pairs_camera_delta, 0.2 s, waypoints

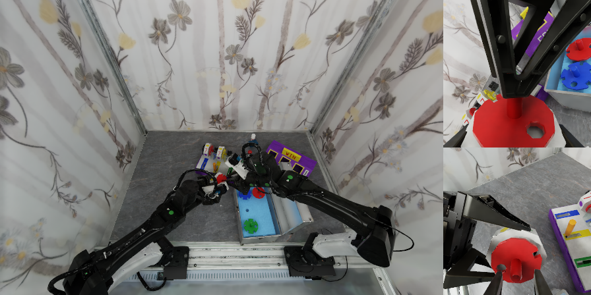R 30 127 722, -79 11 61, 44 -60 67, 30. L -18 149 756, 65 -31 70, 39 92 5, 75. Camera 901, 1 -63 -77

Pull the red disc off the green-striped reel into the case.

R: position x=-13 y=+7 z=+17 rotation rx=-0.7 ry=+1.0 rz=+0.0 grip=-1 | L: position x=+0 y=+0 z=+0 rotation rx=-0.1 ry=+0.1 rz=+0.1 grip=-40
